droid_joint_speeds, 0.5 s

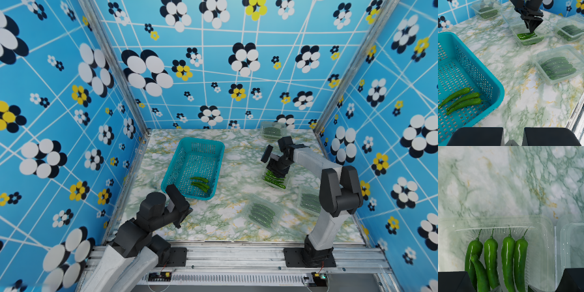R joints 9 107 76 -44 -10 -53, 373 -251 48, 23 22 -95, 88 -46 10, 33. L joints -30 23 38 -48 17 11, 132 181 174, 55 -66 -52, -77 -64 -1, 0. Camera -123 60 875, 64 1 -77, 0 -100 -1

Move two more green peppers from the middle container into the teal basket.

[0.00, 0.04, -0.08, 0.12, 0.00, 0.00, 0.53, 0.00, 0.00, 0.00, 0.00, 0.00, 0.00, 1.00]
